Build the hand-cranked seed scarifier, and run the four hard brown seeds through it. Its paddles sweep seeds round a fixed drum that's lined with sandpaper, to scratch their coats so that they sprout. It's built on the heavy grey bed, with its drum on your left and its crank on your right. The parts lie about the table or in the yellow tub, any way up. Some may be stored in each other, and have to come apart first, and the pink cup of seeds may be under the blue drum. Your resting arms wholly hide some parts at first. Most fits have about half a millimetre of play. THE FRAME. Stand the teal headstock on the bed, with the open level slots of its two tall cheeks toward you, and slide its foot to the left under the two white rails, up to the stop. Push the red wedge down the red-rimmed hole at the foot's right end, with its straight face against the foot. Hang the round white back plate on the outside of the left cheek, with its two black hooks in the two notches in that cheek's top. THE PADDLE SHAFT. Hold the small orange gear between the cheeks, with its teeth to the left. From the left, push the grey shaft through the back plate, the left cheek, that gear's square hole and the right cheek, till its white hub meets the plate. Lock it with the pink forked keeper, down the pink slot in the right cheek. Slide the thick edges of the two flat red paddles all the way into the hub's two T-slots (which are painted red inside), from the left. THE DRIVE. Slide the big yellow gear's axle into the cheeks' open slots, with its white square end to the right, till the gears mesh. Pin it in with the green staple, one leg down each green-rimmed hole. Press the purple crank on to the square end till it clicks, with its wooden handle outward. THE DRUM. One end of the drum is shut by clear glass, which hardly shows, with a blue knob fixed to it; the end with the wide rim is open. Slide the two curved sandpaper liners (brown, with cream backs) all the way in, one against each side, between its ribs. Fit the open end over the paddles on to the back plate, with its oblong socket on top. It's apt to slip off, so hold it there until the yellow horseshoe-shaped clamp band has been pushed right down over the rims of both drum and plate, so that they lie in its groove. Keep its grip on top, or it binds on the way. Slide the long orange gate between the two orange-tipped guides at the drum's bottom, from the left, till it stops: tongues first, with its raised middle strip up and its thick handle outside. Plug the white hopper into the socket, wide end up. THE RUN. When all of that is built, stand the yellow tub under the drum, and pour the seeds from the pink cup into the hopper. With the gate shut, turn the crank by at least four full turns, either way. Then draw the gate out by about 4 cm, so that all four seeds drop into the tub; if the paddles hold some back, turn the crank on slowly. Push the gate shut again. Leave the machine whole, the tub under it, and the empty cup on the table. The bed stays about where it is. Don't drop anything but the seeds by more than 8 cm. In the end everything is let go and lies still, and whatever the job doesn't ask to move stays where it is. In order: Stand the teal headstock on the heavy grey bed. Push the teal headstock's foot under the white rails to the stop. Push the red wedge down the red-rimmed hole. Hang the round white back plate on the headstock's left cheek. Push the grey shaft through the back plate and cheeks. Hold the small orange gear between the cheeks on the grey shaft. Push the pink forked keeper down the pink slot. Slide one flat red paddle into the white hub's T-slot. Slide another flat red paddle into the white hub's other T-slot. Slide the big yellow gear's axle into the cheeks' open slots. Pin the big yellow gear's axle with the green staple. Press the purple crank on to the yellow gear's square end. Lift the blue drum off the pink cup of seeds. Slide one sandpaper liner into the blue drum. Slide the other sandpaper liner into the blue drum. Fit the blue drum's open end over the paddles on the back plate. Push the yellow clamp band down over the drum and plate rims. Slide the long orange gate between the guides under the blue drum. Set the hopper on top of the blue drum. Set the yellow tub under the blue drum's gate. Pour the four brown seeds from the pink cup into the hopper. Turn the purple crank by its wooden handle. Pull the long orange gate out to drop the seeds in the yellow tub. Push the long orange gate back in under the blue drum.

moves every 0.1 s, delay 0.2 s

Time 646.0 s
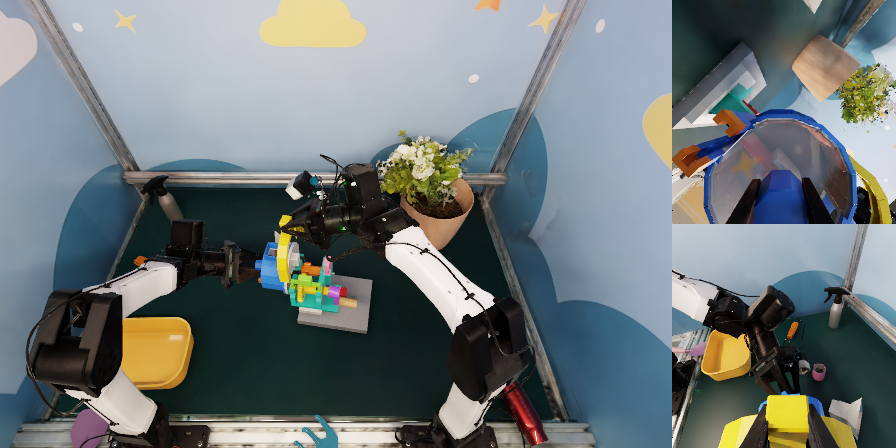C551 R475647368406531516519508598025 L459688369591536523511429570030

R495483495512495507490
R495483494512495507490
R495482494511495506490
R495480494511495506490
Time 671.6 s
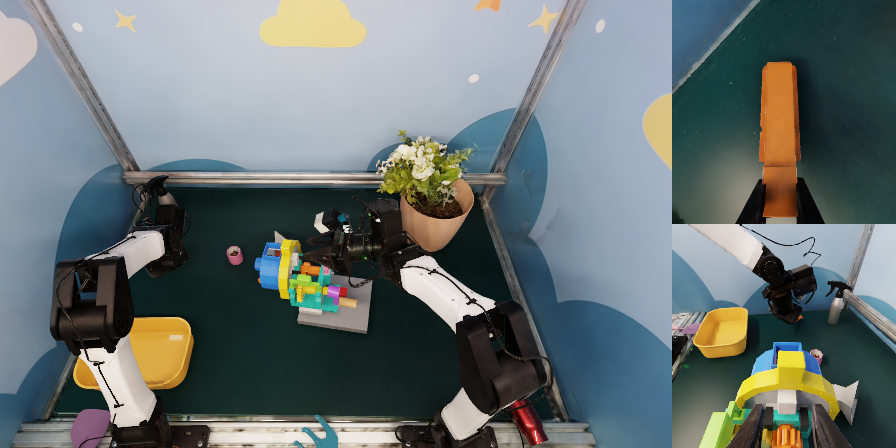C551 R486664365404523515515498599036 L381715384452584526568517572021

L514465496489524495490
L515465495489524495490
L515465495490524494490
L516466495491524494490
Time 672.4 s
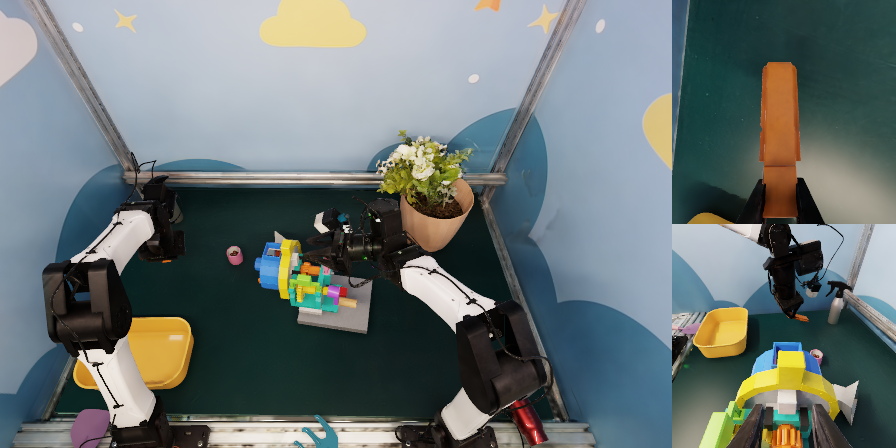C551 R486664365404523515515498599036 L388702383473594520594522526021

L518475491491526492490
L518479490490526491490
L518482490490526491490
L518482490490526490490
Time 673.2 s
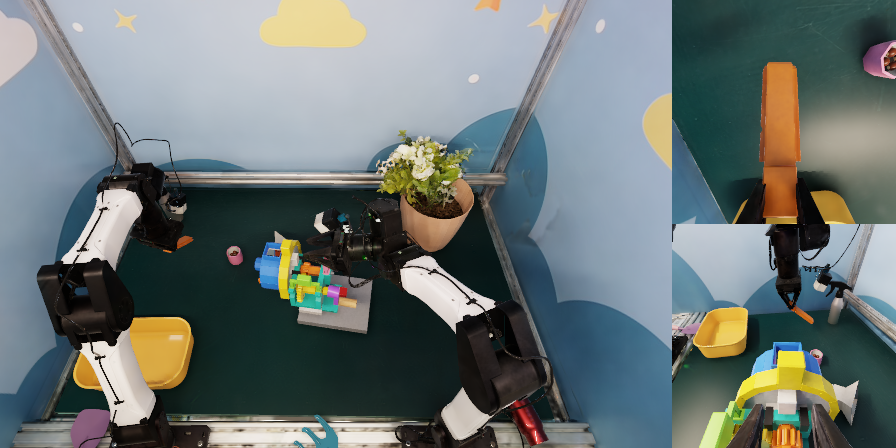C551 R486664365404523515515498599036 L395690383493599515597510480021

L521493488495526487490
L521496489495526486490
L522499490497526486490
L522501492498526485490
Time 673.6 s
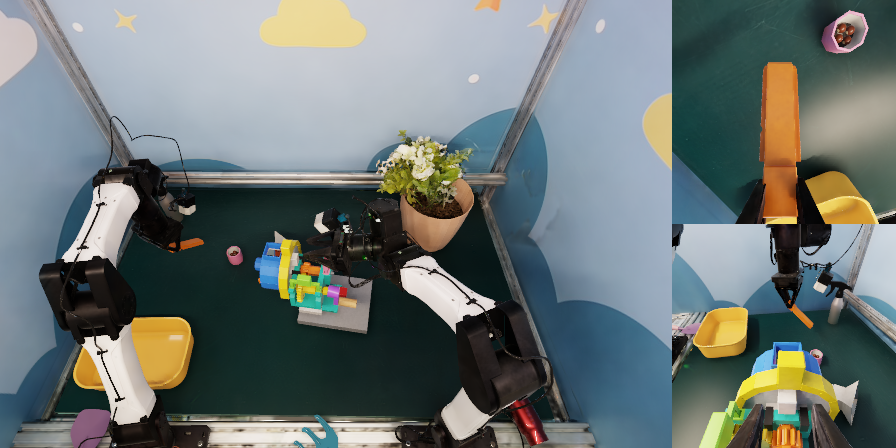C551 R486664365404523515515498599036 L398688381504599509590500456021

L522501491499526485490
L523503491500526484490
L523503492501525483490
L523503491501525483490
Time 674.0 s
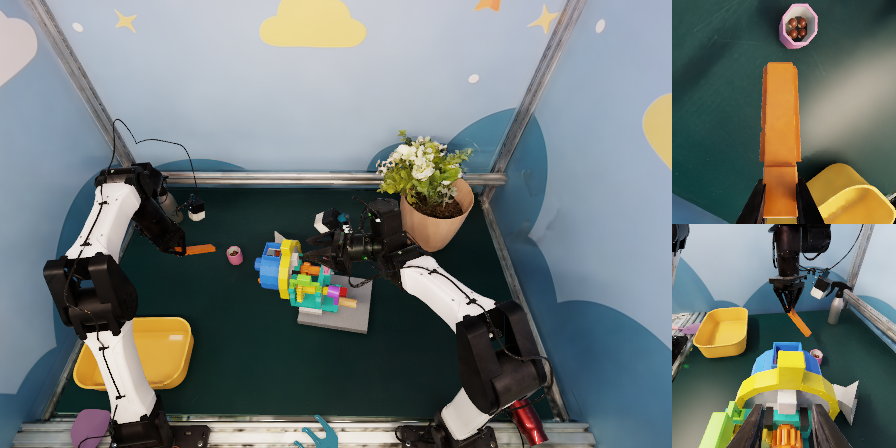C551 R486664365404523515515498599036 L402690380516599504576490435021

L524506490501524482490
L524507489501524481490
L525507488502524481490
L525505489503523480490
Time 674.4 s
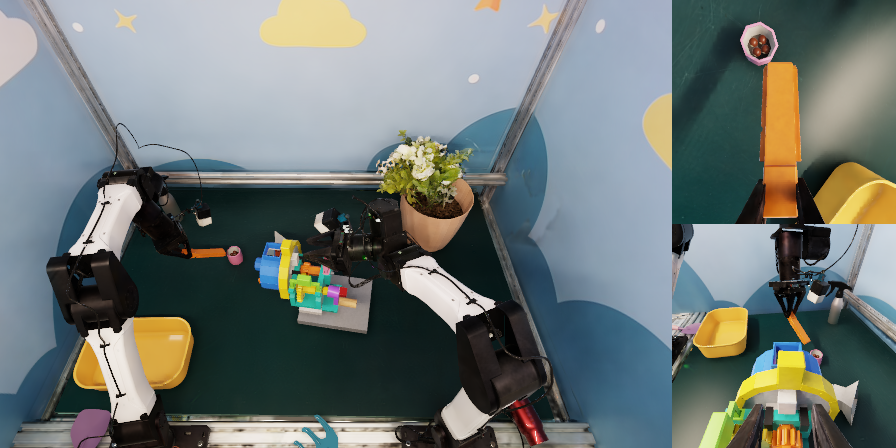C551 R486664365404523515515498599036 L407693380530595500554483417021

L525505490504523480490
L525504491506522479490
L525504491507521479490
L525504491508520478490
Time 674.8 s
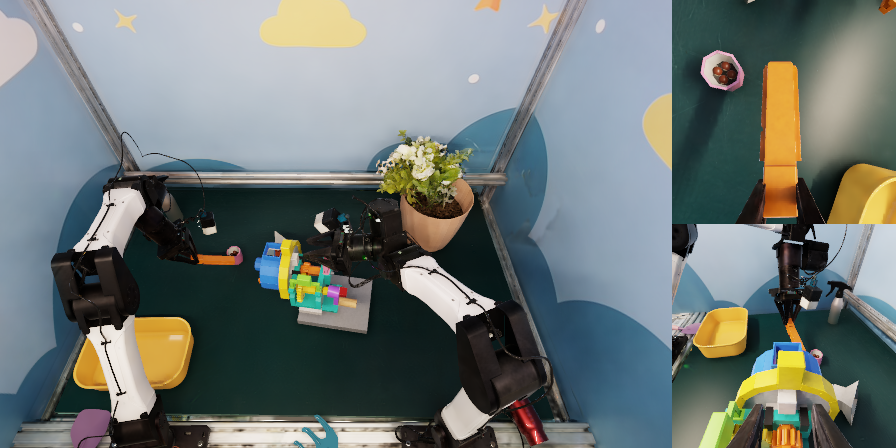C551 R486664365404523515515498599036 L411697378542591495531480407021

L525503494510520478490
L524502495510518479490
L520499496508513482490
L518497496507511484490
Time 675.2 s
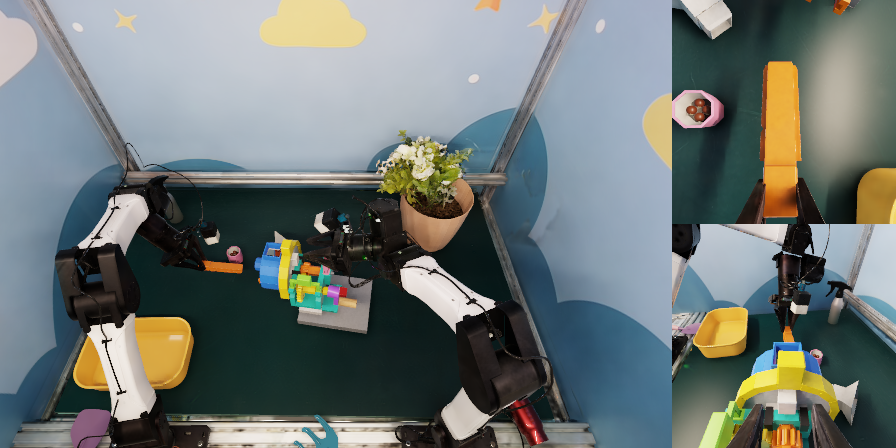C551 R486664365404523515515498599036 L415700376553585491511483402021

L517497496506509485490
L517498496506508485490
L516498495504507486490
L516497496504507486490
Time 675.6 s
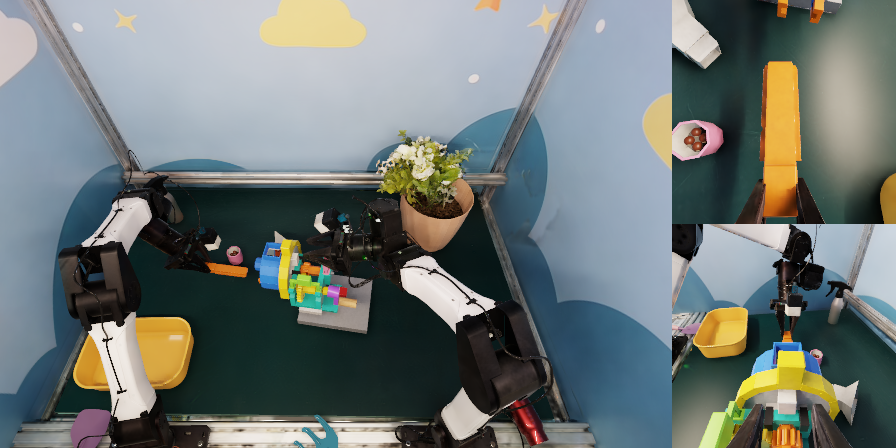C551 R486664365404523515515498599036 L419703376561579490494492400021

L516497496505506485490
L514495496503504487490
L512494496501502490490
L509491497500500492490
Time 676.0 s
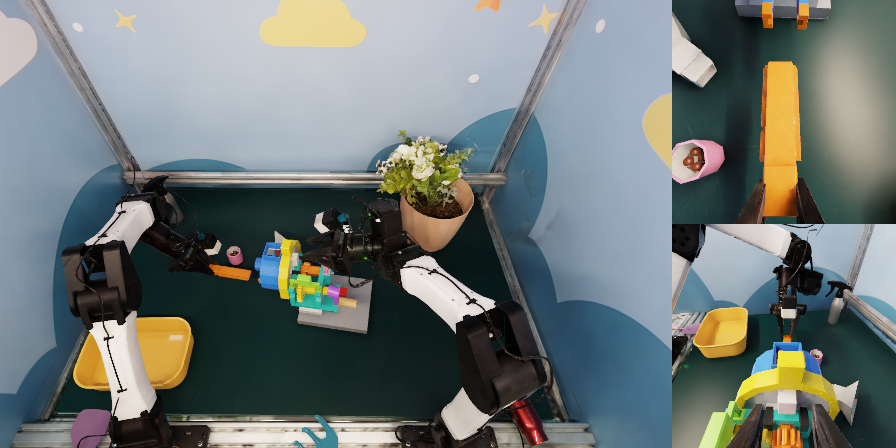C551 R486664365404523515515498599036 L421705376566574489486499401021

L509491497499499493490
L508491496498499493490
L508491496497499493490
L507492496497499494490
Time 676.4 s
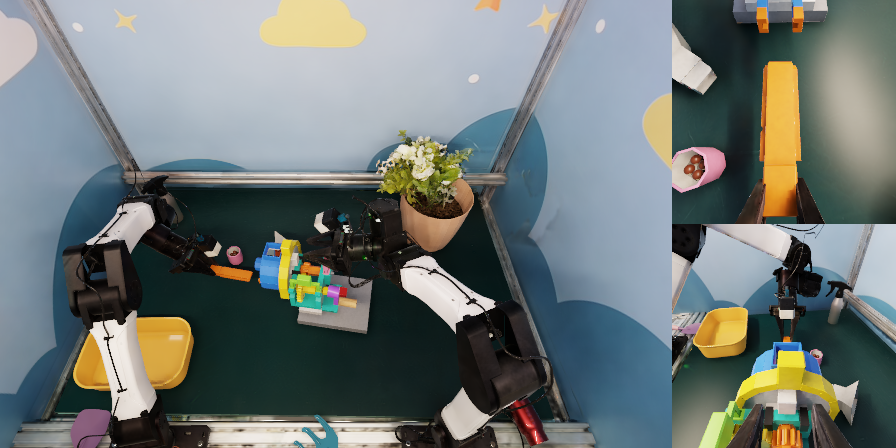C551 R486664365404523515515498599036 L422705376568573490484502401021

L505494495497499496490
L503496496497499498490
L502498497
L501499498
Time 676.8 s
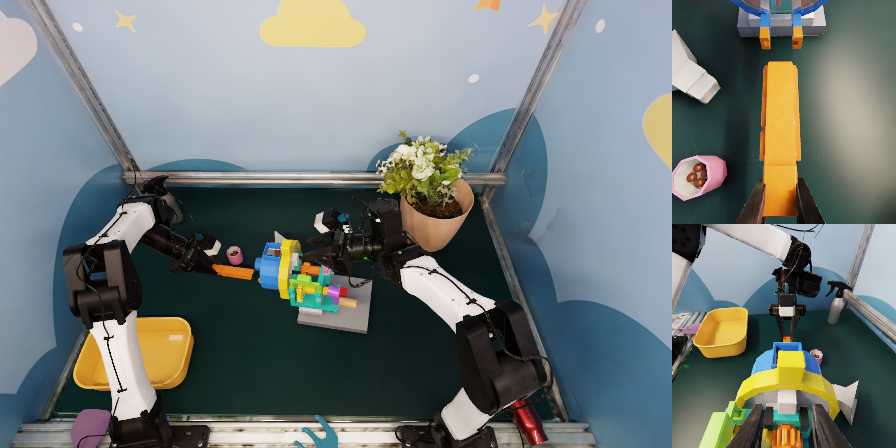C551 R486664365404523515515498599036 L423704376571569490484502401021

hold
hold
hold
hold
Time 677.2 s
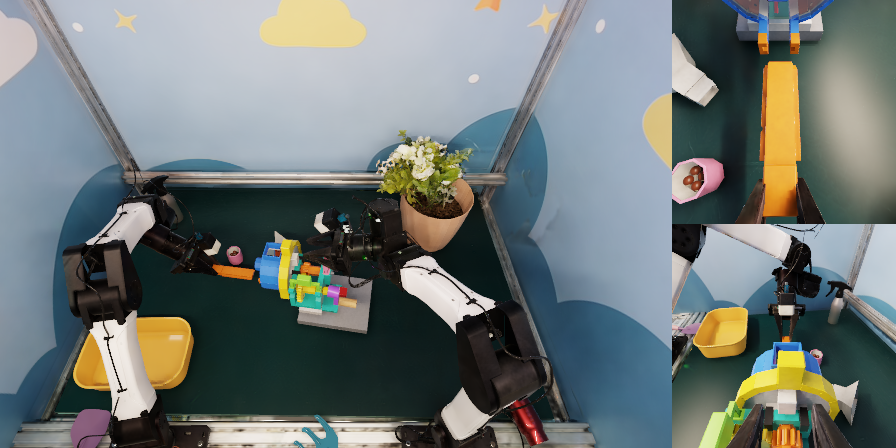C551 R486664365404523515515498599036 L424703375572568489485500401021

L502501500500500500490
L505502500500500499490
L508502500499500498490
L508502500
L508502501
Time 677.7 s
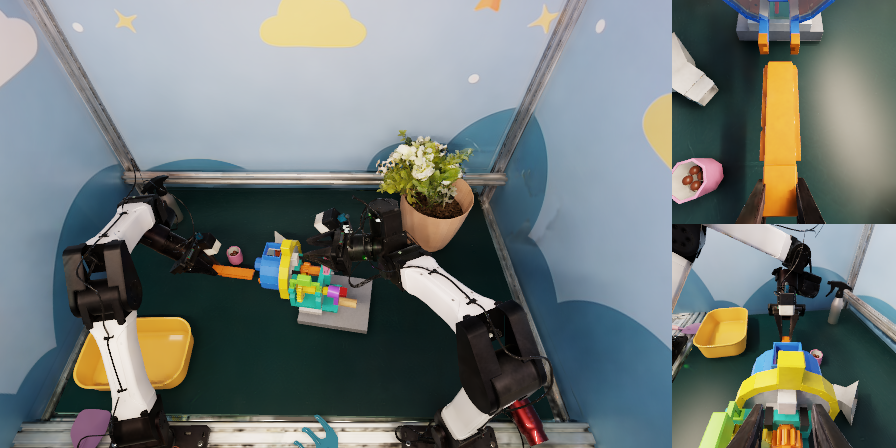C551 R486664365404523515515498599036 L424703375572568489485499401021

L510502500
L510503500
L508502501
L505501503
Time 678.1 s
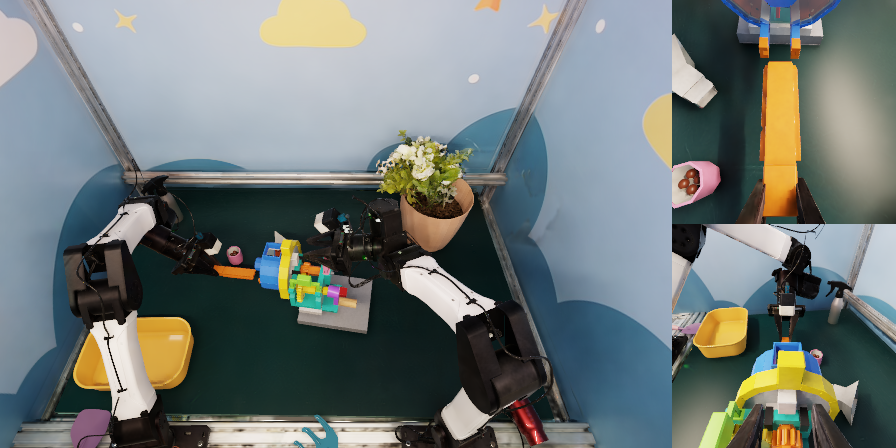C551 R486664365404523515515498599036 L425703374573567488486497401021

L504500504503500499490
L503500503503500499490
L503500503503501500490
L503499503503501500490
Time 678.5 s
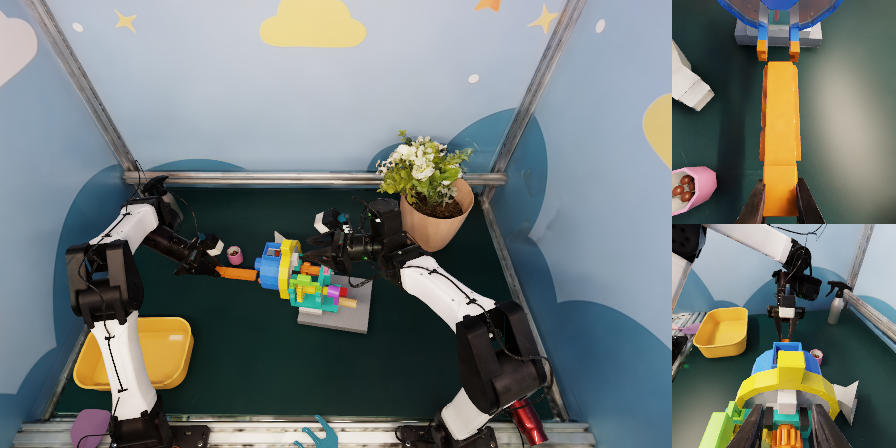C551 R486664365404523515515498599036 L426704374573567488486497401021

L502498503
L501498502
L500498501
L500498501
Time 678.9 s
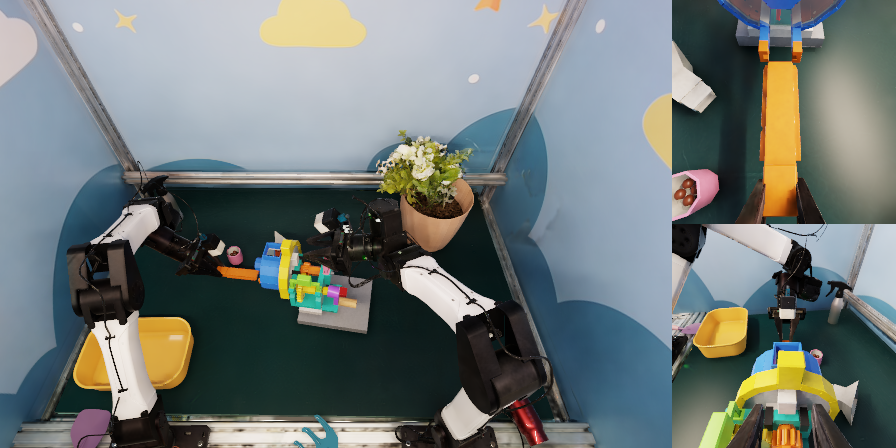C551 R486664365404523515515498599036 L427704374574567488486498401021

L500498500
L500498500
L500498500
L500498500
L500498500
L500498500
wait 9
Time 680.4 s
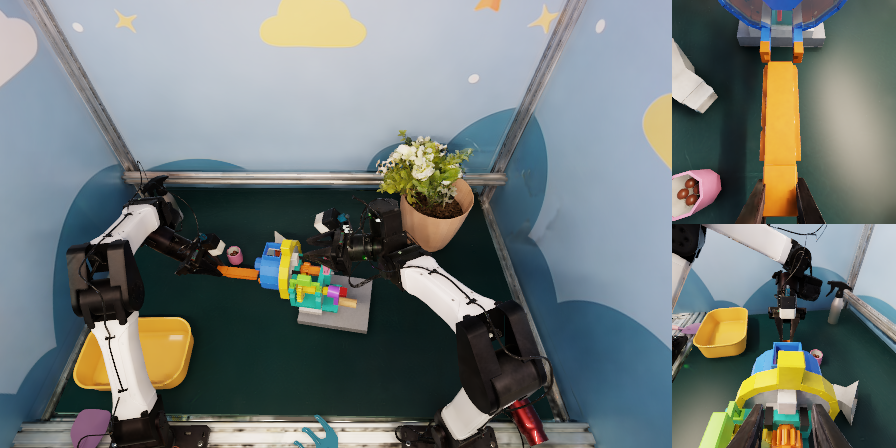C551 R486664365404523515515498599036 L427704375574567489486499401021

hold
L501499499
L503499499
L504499498
L505500498
L503501498
L502502499
L500503500
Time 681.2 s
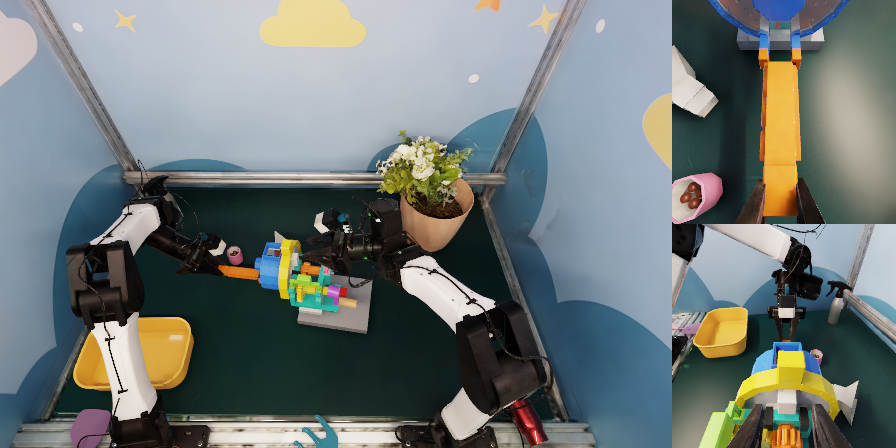C551 R486664365404523515515498599036 L428703374574567489485500401021

L500503500
L500503500
L500503500
L500502499
L500502499
hold
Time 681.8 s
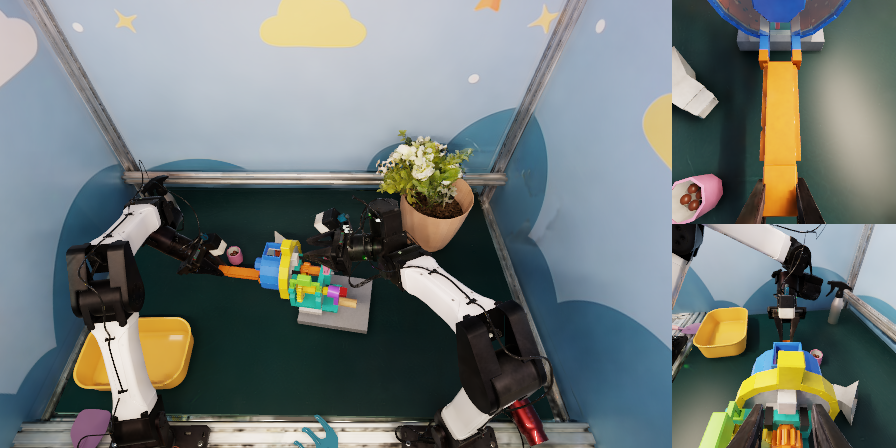C551 R486664365404523515515498599036 L428703374574567489485500401021

hold
hold
hold
L501500500
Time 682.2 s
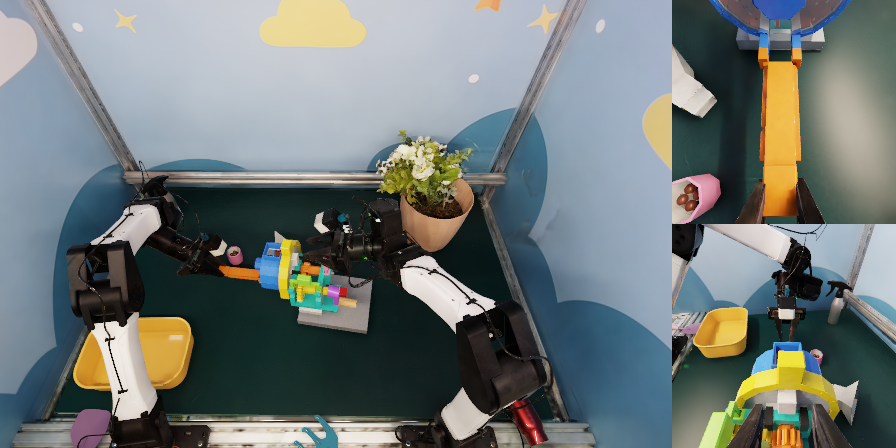C551 R486664365404523515515498599036 L428703374574567489486499401021

L503500500
L505500499
L506500499
L507499499
L507498500
L507498499
L508499499
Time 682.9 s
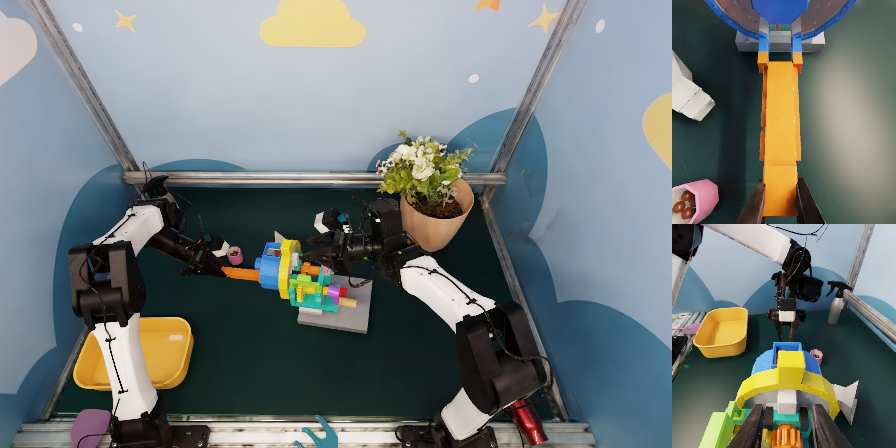C551 R486664365404523515515498599036 L430704374574567489486499401021

L508499499
L509499499
L506499500
L507499499
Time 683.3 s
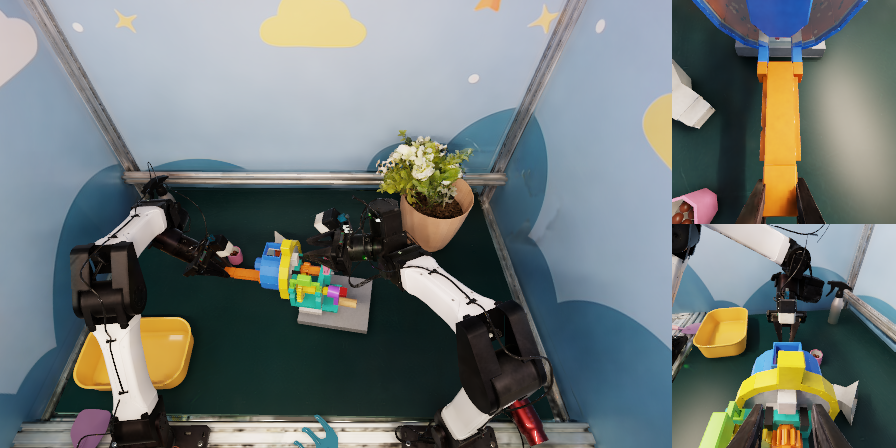C551 R486664365404523515515498599037 L432704373574567489486499401021

L508499499
L508499499
L510499499
L511499498
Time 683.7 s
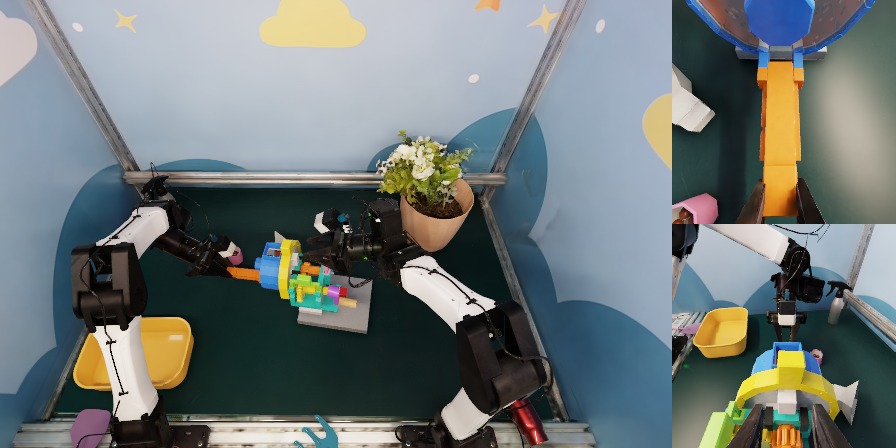C551 R486664365404523515515498599037 L434703373574567489486500401021

L510499498
L512500498
L513500499
L513500499
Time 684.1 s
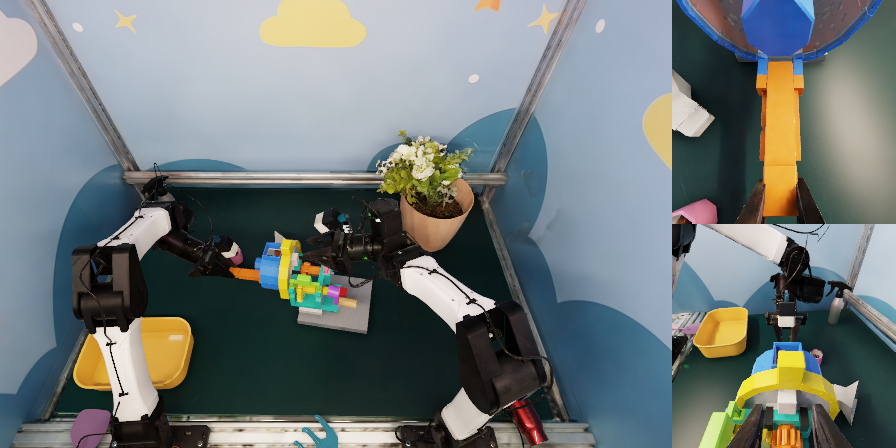C551 R486664365404523515515498599037 L435703373573567490486500401021

L514500499
L515500498
L500500500500500500490
L500500500
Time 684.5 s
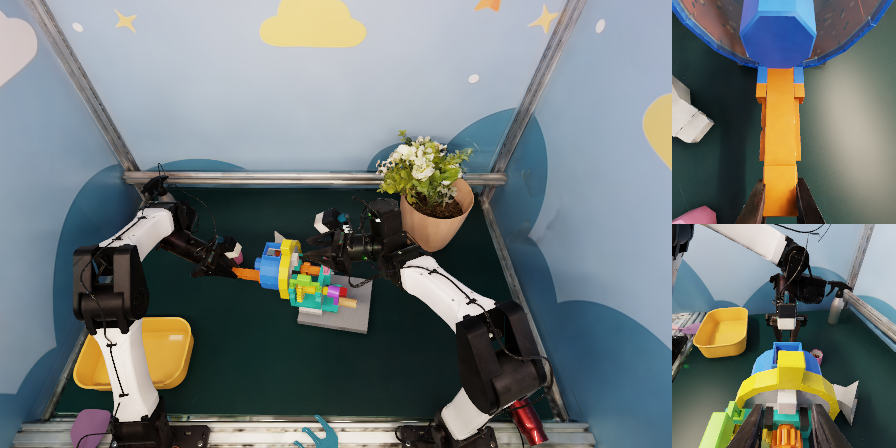C551 R486664365404523515515498599037 L437703373573567490486500401021

hold
hold
L502499500500500499507
L505499499499501499500
L508498499
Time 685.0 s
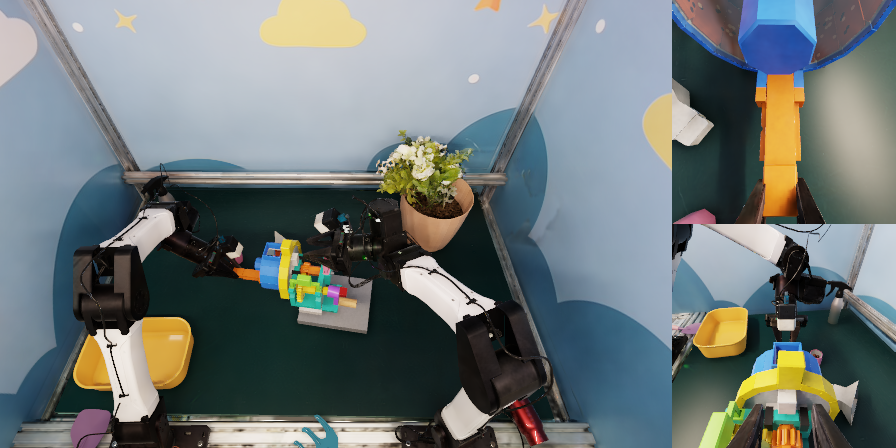C551 R486664365404523515515498599037 L438703373573568490486500401021

L511498499498501498500
L511498499498501498500
L513497498498502497500
L516496497498502497500
L519496497498502496500
L521495496498502496500
L520495496498502496500
L522495496498502496500
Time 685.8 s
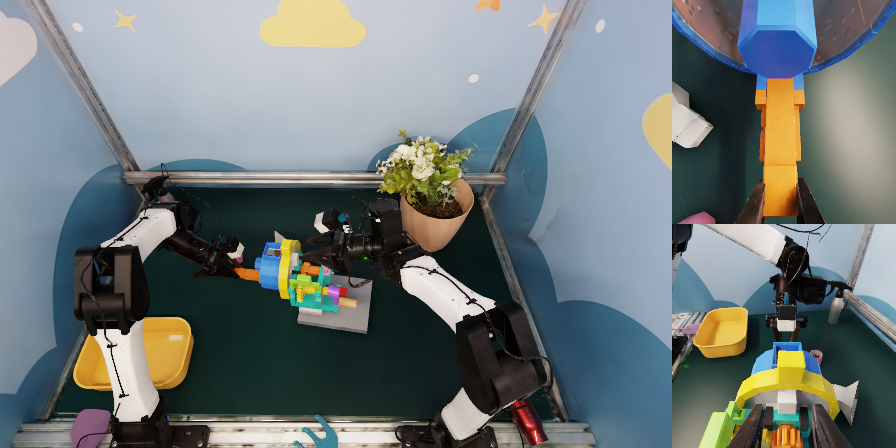C551 R486664365404523515515498599037 L439703373573568490486500401022

L523495495498501495500
L522496495498501495500
L523496495498501495500
L523496495498501495500
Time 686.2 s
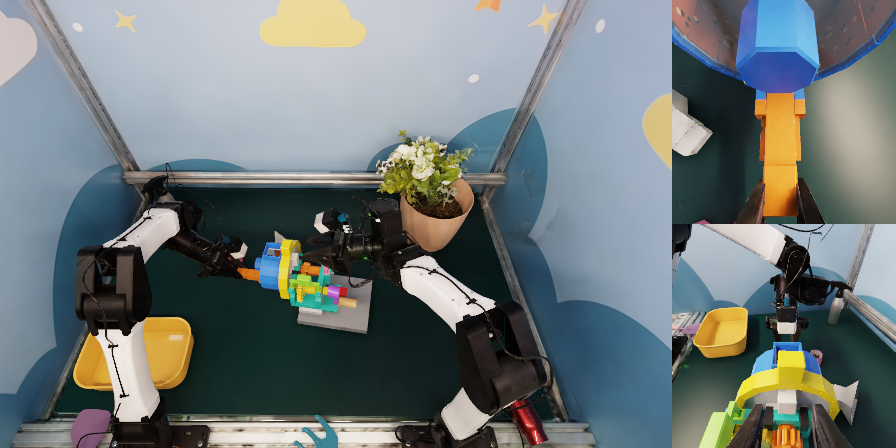C551 R486664365404523515515498599037 L441703372573568489485500401022

L522496495498501495500
L522496495498501495500
L522496495498501495500
L521496496498501495500
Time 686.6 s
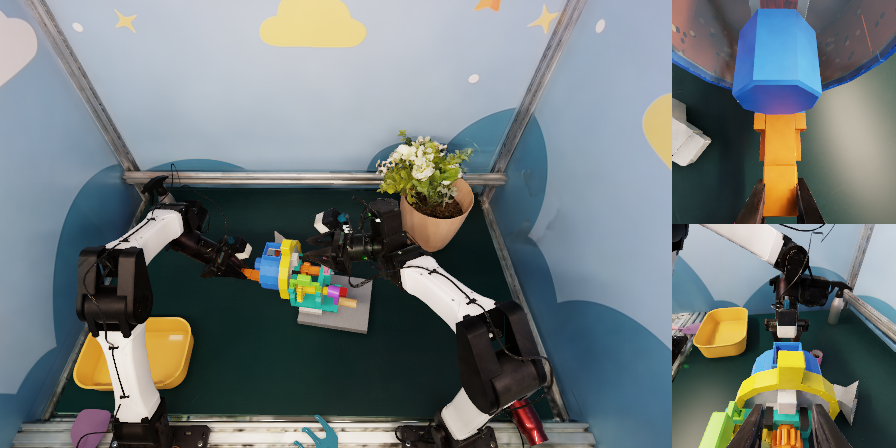C551 R486664365404523515515498599037 L444703372573568489485500401022

L521496495498501495500
L521496495498501495500
L520496495498501495500
L517496496498501495500
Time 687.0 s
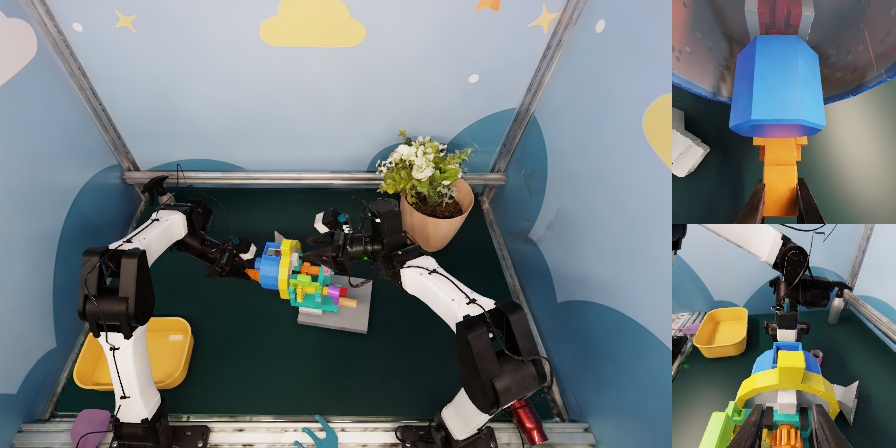C551 R486664365404523515515498599037 L446703371573568489485500401022

L514496497499501495500
L512496497499501495500
L511497497499501495500
L511497497499501496500
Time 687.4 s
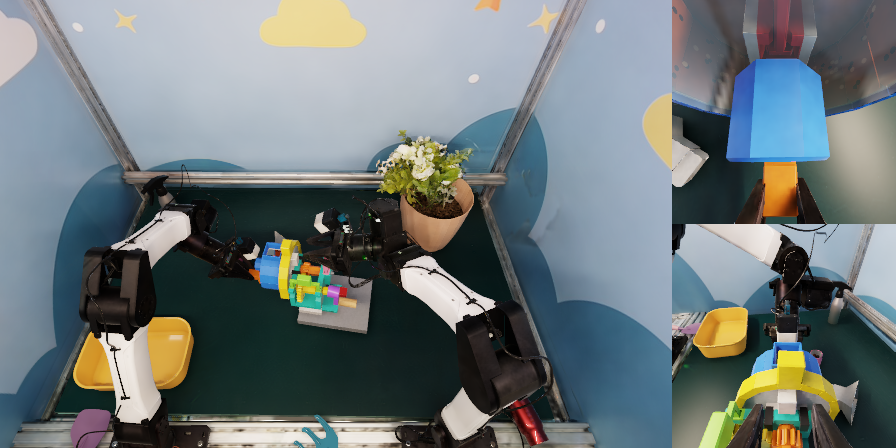C551 R486664365404523515515498599037 L448703371573568488485500401022

L510497497499501496500
L510497497499501496500
L510497497499501496500
L510497497499501496500
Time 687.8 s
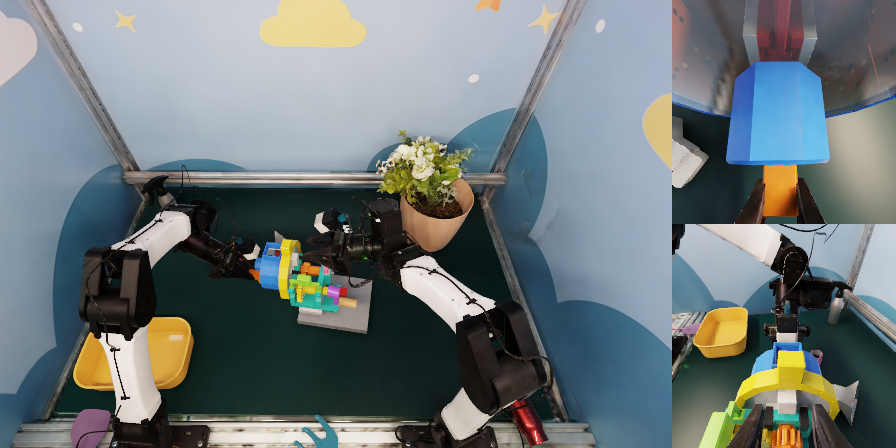C551 R486664365404523515515498599037 L448703371573567489485500401022

L510497497499501496500
L507498498499501497514
L504499499499501498510
L499501500500500501505
L489505503501499504500
L488506503501499505500
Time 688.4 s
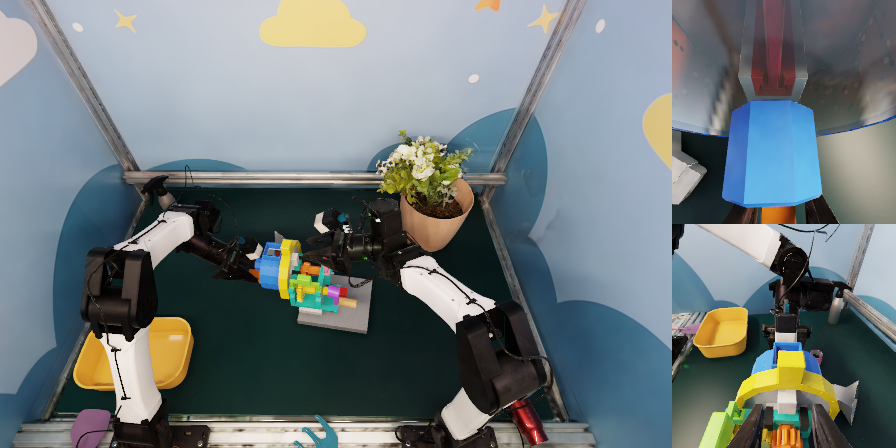C551 R486664365404523515515498599037 L451701370575564487484500401033

L488506503501499505500
L489506503501499505500
L489506503501499505500
L489506503501499505500
L489506503501499505500
L489506503501499505500
L490505503501499504500
L492504502500499503500
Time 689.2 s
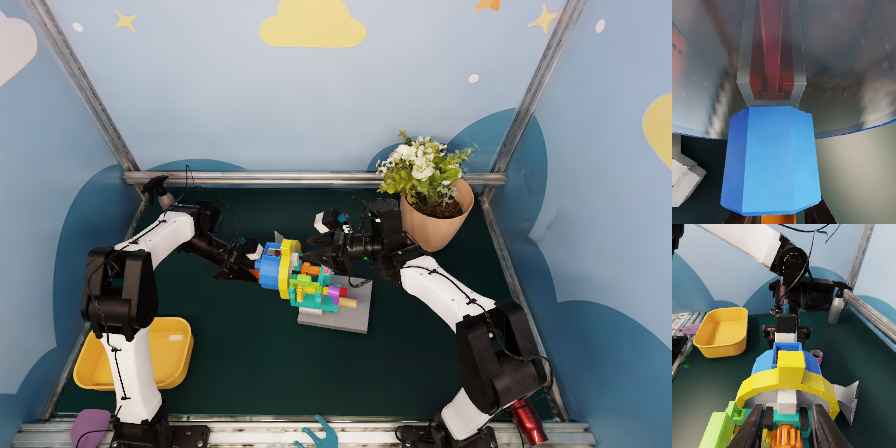C551 R486664365404523515515498599037 L452701370576564487483500401032

L496502501
hold
hold
hold
